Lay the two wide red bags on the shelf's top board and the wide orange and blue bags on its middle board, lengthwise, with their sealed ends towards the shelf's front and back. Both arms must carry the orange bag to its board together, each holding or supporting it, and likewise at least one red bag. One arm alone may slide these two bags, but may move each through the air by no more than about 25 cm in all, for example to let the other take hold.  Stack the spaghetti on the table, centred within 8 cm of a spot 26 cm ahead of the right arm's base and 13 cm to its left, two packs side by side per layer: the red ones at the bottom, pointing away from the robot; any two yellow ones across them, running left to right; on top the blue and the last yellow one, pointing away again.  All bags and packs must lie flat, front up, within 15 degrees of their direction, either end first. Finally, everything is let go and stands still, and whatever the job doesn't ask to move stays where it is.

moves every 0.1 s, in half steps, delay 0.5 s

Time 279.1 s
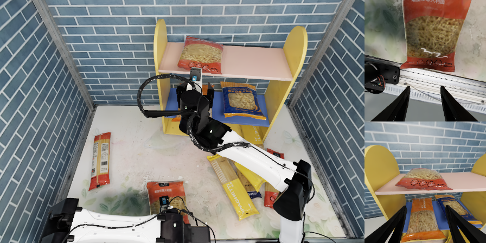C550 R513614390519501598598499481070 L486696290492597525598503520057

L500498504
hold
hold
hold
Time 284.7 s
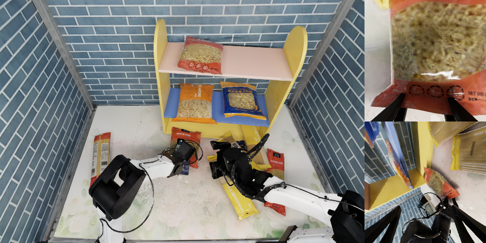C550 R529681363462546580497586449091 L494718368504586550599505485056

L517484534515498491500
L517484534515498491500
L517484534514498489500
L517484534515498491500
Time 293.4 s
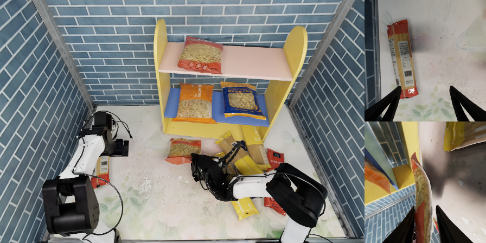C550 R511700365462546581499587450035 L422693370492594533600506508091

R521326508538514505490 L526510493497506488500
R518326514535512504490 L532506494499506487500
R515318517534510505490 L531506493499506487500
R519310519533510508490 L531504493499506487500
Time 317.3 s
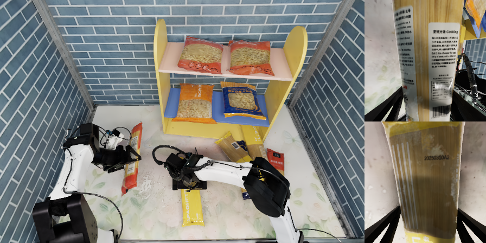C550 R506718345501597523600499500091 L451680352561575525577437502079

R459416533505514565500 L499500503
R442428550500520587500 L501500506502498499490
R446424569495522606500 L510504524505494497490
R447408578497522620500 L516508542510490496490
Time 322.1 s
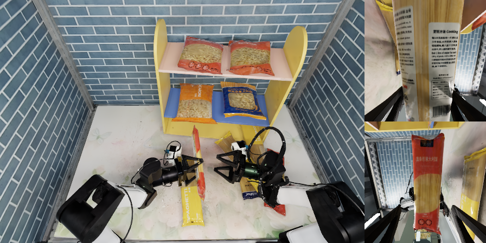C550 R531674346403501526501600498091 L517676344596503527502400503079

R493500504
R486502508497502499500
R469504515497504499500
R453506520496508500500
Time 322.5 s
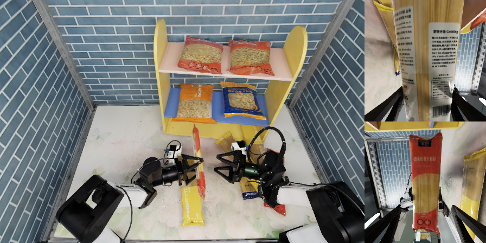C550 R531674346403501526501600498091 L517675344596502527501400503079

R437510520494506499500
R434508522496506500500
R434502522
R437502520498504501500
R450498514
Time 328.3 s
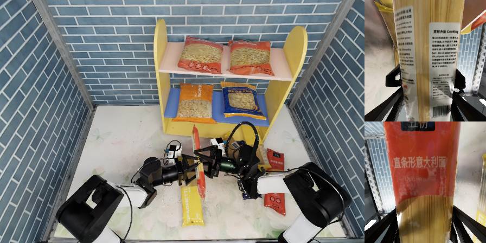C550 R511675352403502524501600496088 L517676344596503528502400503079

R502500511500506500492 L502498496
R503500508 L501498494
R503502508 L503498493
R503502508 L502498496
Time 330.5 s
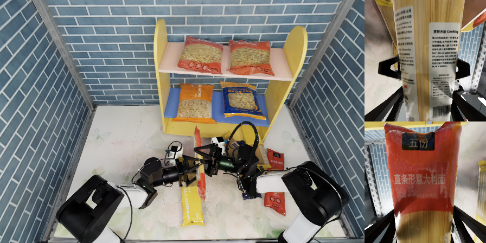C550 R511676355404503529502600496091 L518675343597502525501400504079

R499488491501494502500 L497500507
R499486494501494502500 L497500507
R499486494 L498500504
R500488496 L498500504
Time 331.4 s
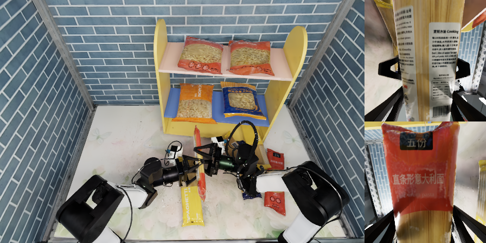C550 R511676355404503528502600495091 L518675343597502526502400503079

R500488496
R500490496
R500490496
R499494498
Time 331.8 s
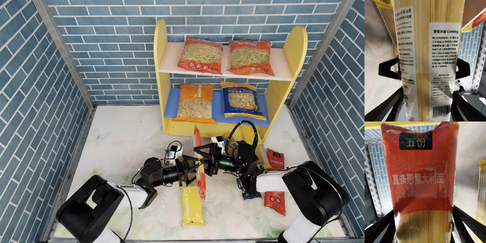C550 R511676355404503527502600495091 L518675343597502526502400503079

R500496500 L500504500
L500506500
L499506498
L501506497
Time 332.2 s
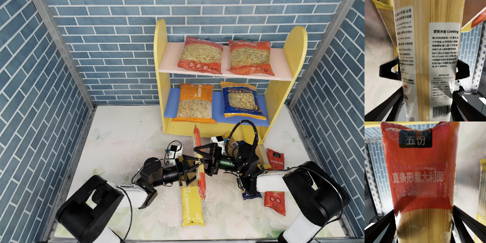C550 R511675355403503526502600495091 L518675343596502527501400502079

L501506497
L501506497
L501506497
L501506497
L501506497
L502506499
L500506500
L500506500
R500496500502500499492 L500506500
R500496500500500500492 L500504500
R500498500500500500484 L500504500
R500500500499500498484 L500504500
R500500500499500498484 L500504500
R500498500499500498484 L500504500
R500498500500500500492 L500504500
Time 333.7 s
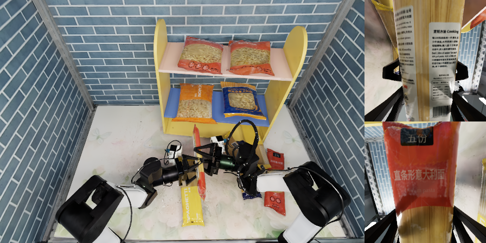C550 R511674355403502526501600496086 L517675343596502527501400502079

R500498500500500500492 L500506500
R500498500500500500492 L500506500
L500506500
L500504500
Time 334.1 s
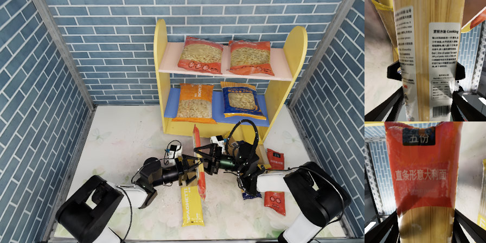C550 R511674355403502526501600496079 L517675343596501527501400502079

L500504500
L500504500
L500504500
L500504500
L500504500
L500504500
L500504500
L500504500
L500506500
L500504500
L500504500
L500504500
L500504500
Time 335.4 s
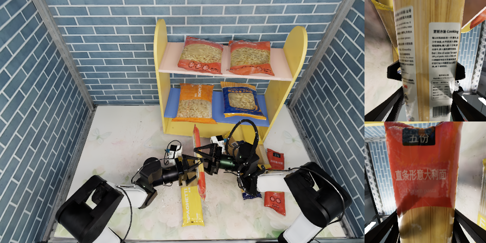C550 R511674355403503526502600496079 L517675343596501527501400502079

L500504500
L500504500
L500504500
L500504500
L500504500
L500504500
L500504500
L500504500500500500515
L500504500500500500515
L496504498498502501511
R500486500507500503490 L492506495
R498486501507500503490 L470506486494504499500
R498486501507500503490 L448506476493506500500
R496502509504506495490 L414506468493510500500
R494516518500510488490 L398510460493516500500
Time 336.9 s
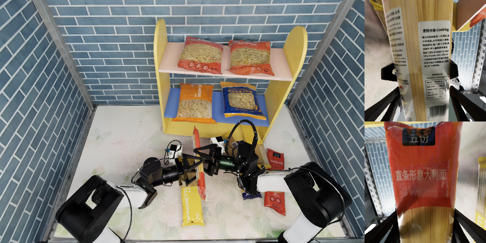C550 R511676355403505526503600492079 L517674343596501527501400500091

R492538529494516475490 L397526474488512503500
R489552540492522465490 L407534487483508503500
R488558538493522458490 L437534490482508504500
R487562529494518452490 L460536489480508503500
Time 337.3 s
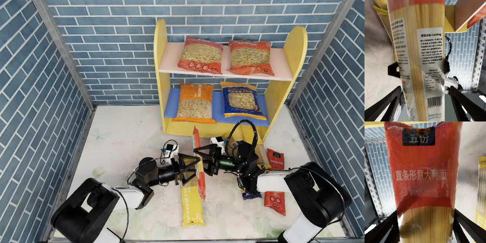C550 R511676355403505526503600492079 L512673343596500528501400498092

R494562520493514448490 L484536482478510502500
R498560513494512445490 L496538482478510502500
R505556504496508444490 L500538481478508502500
R510554494496504441490 L499538484478506502500
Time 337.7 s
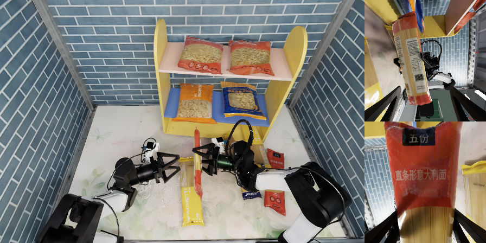C550 R511683359407518533514598486079 L494670345595498531500400493092

R518552484495500439490 L500538486477506500500
R524548478496498437490 L499538487477504500500
R533540470495494435490 L501534490478504502500
R540536466497490434490 L500522496484502501500
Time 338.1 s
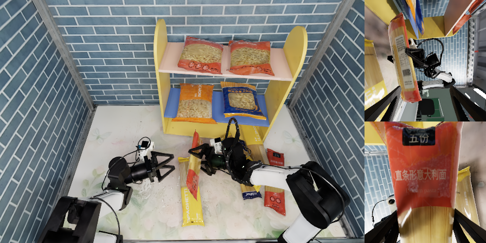C550 R510692363418543539537590479079 L491670345596498529500400492092

R549530458496486432490 L499512498488500500500
R556526454493482429490 L500510500491500501500
R565518446491480428490 L500508500493500500500
R572510441490476426490 L500506500
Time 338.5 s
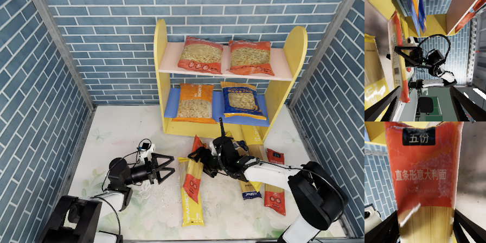C550 R513700361435566538561575475079 L491672344596499527500400496092

R575502439490474426490
R579494437490472426490
R571494447491472433490
R564498455493472439490
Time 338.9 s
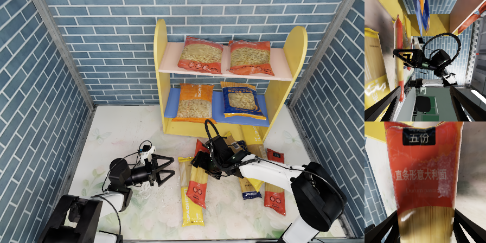C550 R518703357456583534582552478079 L491674343596501527500400501092

R556528470492478449490
R551558480491484456490
R542586488491490466490
R537606491489494471490
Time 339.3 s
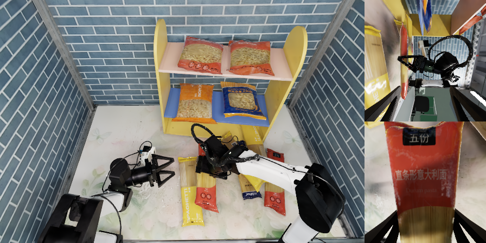C550 R525701352478593530596526488079 L491675343596501527500400504092

R536600482488496477490
R536588475488498477490
R535564473490498480490
R534550474490498480490
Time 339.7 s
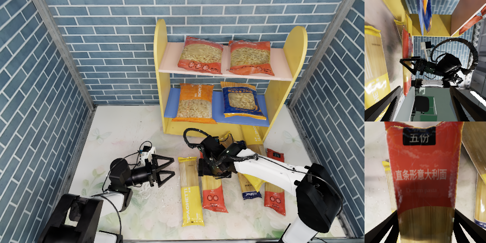C550 R528701351490595530599511498079 L491675343596501527500400504092

R534542474488500481490
R535540473487500480490
R539538471487500480490
R538538470487498480490
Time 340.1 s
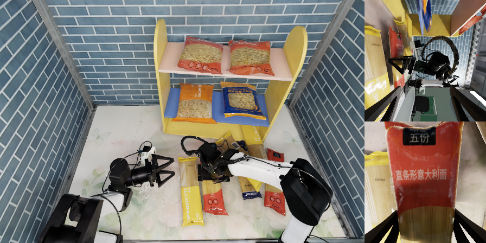C550 R529712351494596528600507499079 L491675343596501527500400503092

R538538470487498480490
R538538470486498478490
R536534471487500480490
R530524477489500483490
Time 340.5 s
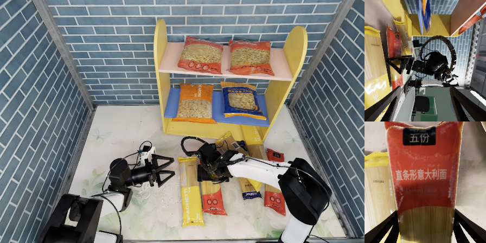C550 R528713352493595529600508500079 L491674343596501527500400503092

R522510482494500490490
R511502491497500495490
R505500497
hold
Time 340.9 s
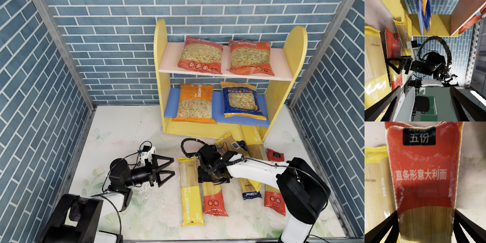C550 R530715351496596527600504500079 L491674343596501527500400503092

hold
hold
R499498498500500500514
R500498500500500500514
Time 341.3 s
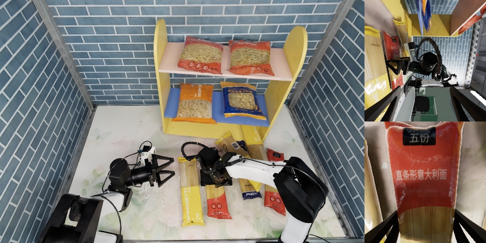C550 R533718348501597524600499499079 L491674343596501527500400503092

R500498500500500500510
R500496500
R497490499
R497486499502500503500
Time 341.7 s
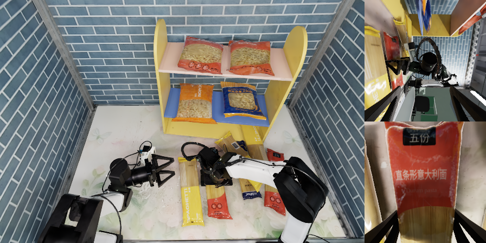C550 R534718348502597524600498500081 L491674343596501527500400503092

R497468499505500508500
R497452502510500513500
R497436499514500515500
R500432496515500517500
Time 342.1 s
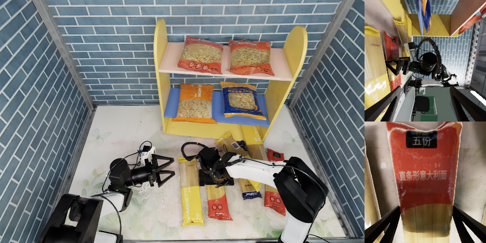C550 R534718348502597524600498500091 L491674343596501527500400503092

R513440494510492513500
R526450496507484507500
R557470500496462498500
R583488505489444490500
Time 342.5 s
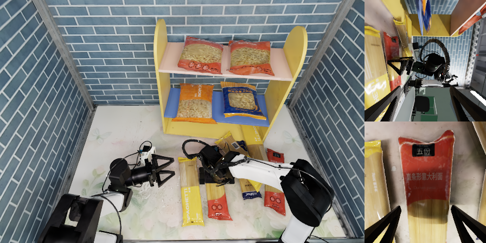C550 R533712349498596529600502500091 L491674343596501527500400503092

R618498512482432483500
R634504516479424478500
R628502520479432482500
R612492529485440488500
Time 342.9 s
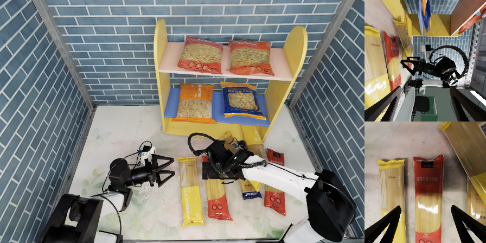C550 R534700350489592537599510504091 L491674343596501527500400503092

R571490531490454495500
R545498524490466499500
R514508508489476502500
R494510499492482505500
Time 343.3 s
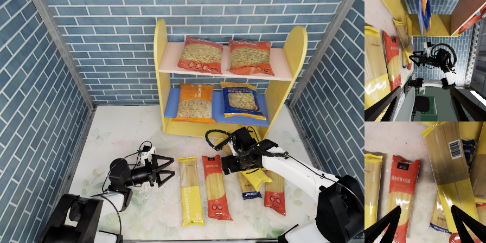C550 R556698356491595529597501525091 L491674343596501527500400503092

R485510498493488507500
R486508500493494507500
R487508501494496509500
R487508501494496509500
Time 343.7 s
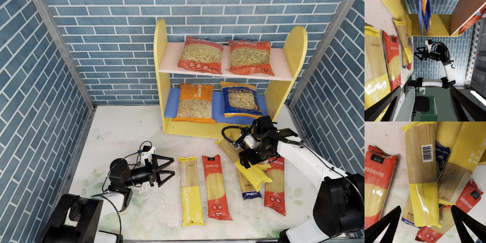C550 R572695361493597525592496540091 L491674343596501527500400503092

R488508500495498508500
R493504500
hold
hold
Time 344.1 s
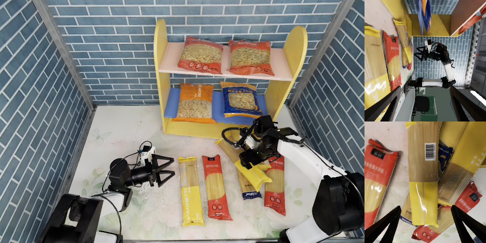C550 R572695361492597523589496545091 L491674343596501527500400503092

hold
hold
hold
R502506503
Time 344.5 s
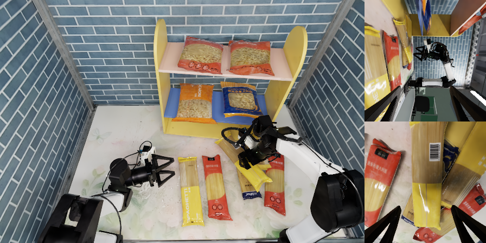C550 R570696361489597521589500546091 L491674343596501527500400503092

R502512511502504499500
R500526519504504500500
R499538529509506499500
R496554528507506500500
R498570520504506500500
R497572511501504497500
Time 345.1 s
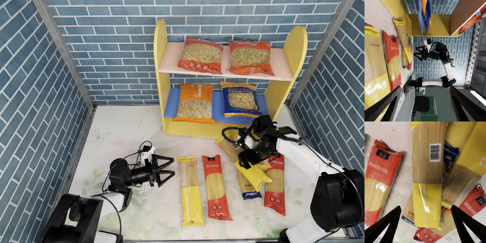C550 R570697361488597521589501546091 L491674343596501527500400503092

R497566507501504497500
R499550506501502497500
R501540502
R502528499
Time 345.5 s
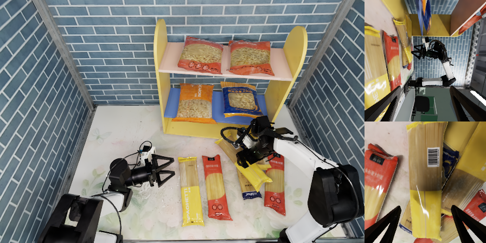C550 R570701364488597523589500545091 L491674343596501527500400503092

R501528494
R503526493498502497492
R504524491497502495492
R506522487497502495484
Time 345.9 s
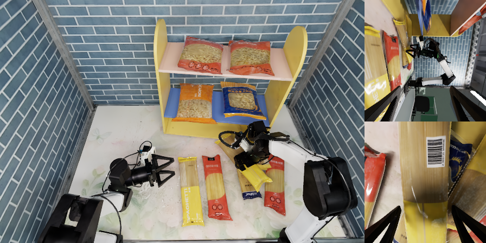C550 R569709366488597522590501544091 L491674343596501527500400503092

R507518489496502493484
R513516490497502492484
R511518488497502492484
R510524486495502492484
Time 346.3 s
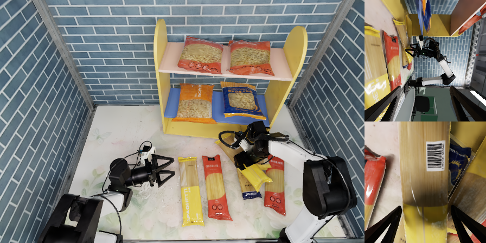C550 R569710367487596523590502544086 L491674343596501527500400503092

R511528484492502491484
R513536480489500490484
R514538477488500489484
R516542476488498489484
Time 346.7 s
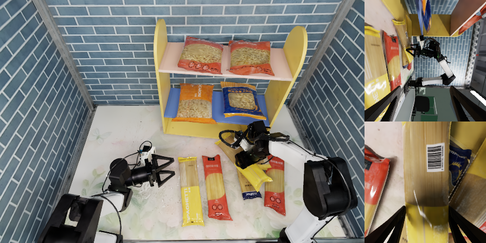C550 R568709367485596524590503544070 L491674343596501527500400503092

R516546473487500487484
R516546473485498488484
R517550471484498486484
R517552471484498486484
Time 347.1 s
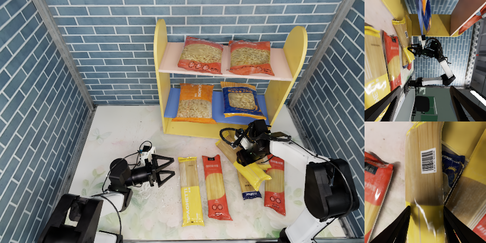C550 R568707368484595527590503543053 L491674343596501527500400503092

R518554468483498484484
R518556468483498484484
R517556466483498484484
R517556466482498486484
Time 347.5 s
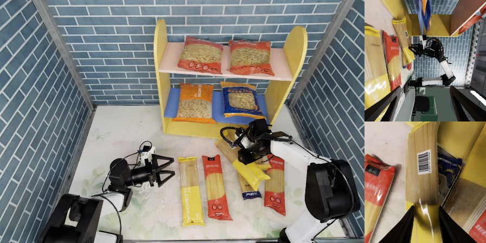C550 R568705369483594528590503543040 L491674343596501527500400503092

R517556466482498486492
R517554463482498486540
R518550461481498484540
R518536456480498487540
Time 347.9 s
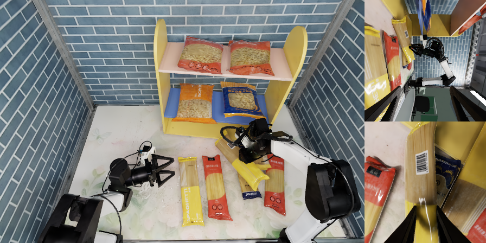C550 R567705370483594529590503543032 L491674343596501527500400503092

R513518452482496490522
R513506449480496491514
R513492452483496492500
R514472454486496492500
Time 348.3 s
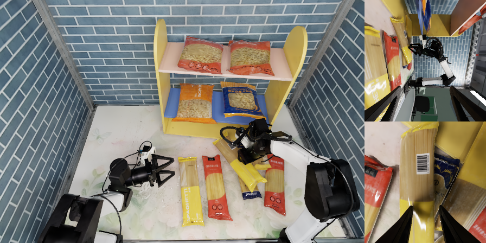C550 R568706370485595529591501542058 L491674343596501527500400503092

R514454454489496493500
R514432465497498495500
R510418482505498497500
R506422494508498497500
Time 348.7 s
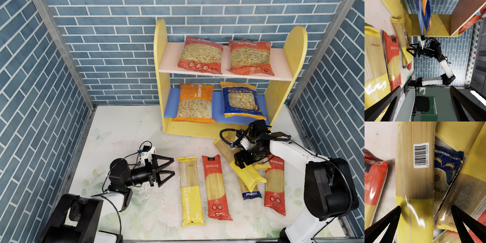C550 R569708367487596525591502542091 L491674343596501527500400503092

R505438497508498497500
R506460494505498497500
R505472492
R504474495506498499500
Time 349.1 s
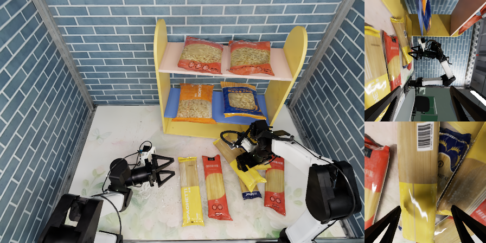C550 R571704361489598517591503542091 L491674343596501527500400503092

R503474498506498499500
R503474501508498497500
R503474501506498499500
R501476502506498499500
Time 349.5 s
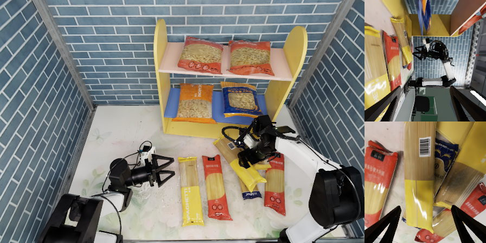C550 R571698361489598519591502542091 L491674343596501527500400503092

R501484502
R500496500
hold
hold
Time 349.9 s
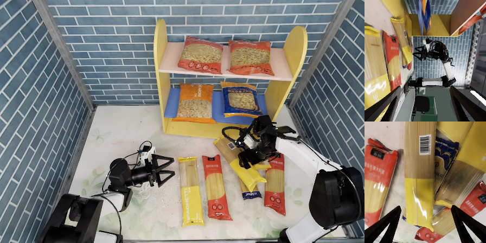C550 R571697361490598519590502543091 L491674343596501527500400503092

hold
R499506503503502493500
R498508504503504486500
R490514504506508472500
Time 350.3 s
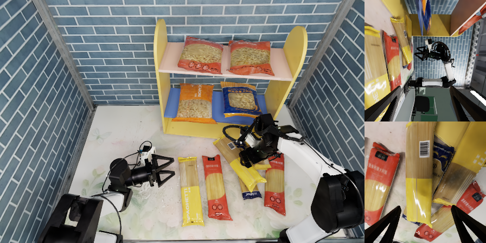C550 R572695361490597521590500543091 L491674343596501527500400503092

R478518502509512461500
R465526501509508461500
R458532498507506463500
R469536500504506469500
R477534500501506476500
R492522505502508485500
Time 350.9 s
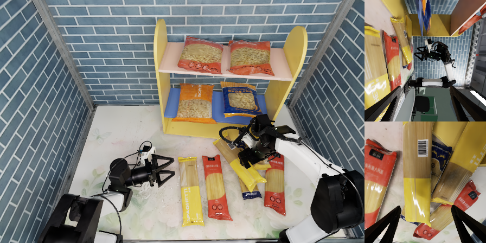C550 R570695361498597523590492543091 L491674343596501527500400503092

R501514509504508491500
R501508509504506495500
R501508509502504496500
R500510507
